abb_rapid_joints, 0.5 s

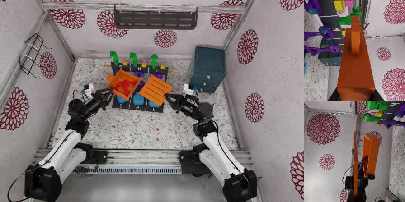R joints 18 44 25 26 -40 91, 232 -115 318, 52 85 9, 12 3 -99, 3. L joints -10 48 21 27 33 -87, 279 163 277, 73 -69 2, -6 -3 100, 36. Camera -150 -33 972, 48 -1 -88, 0 -100 2
T_ROB_R: MoveAbsJ [17.9,44.2,25.0,26.4,-39.8,90.7], vmax, fine, tool0;
T_ROB_R: g_MoveTo 2.9;
T_ROB_L: MoveAbsJ [-9.8,47.8,21.1,27.1,33.2,-87.4], vmax, fine, tool0;
T_ROB_L: g_MoveTo 36.0;

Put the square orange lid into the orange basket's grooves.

T_ROB_R: MoveAbsJ [21.6,42.4,22.3,24.7,-40.3,91.7], vmax, fine, tool0;
T_ROB_R: g_MoveTo 0.0;
T_ROB_L: MoveAbsJ [-16.8,45.2,22.0,23.7,25.5,-87.3], vmax, fine, tool0;
T_ROB_L: g_MoveTo 0.0;
